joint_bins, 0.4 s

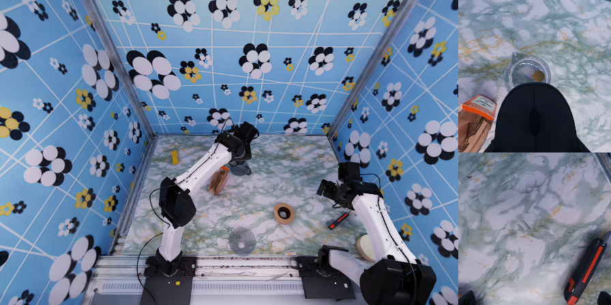R joints -8 63 52 -56 9 19, 243 -369 155, 36 -21 -91, -50 -87 1, 92. L joints -39 114 117 -62 -14 -41, 406 25 230, 52 -11 -84, 5 -99 16, 53. Camera -113 70 895, 62 0 -78, 0 -100 0

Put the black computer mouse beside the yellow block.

128 128 128 128 128 128 255 165 146 165 120 140 162 110
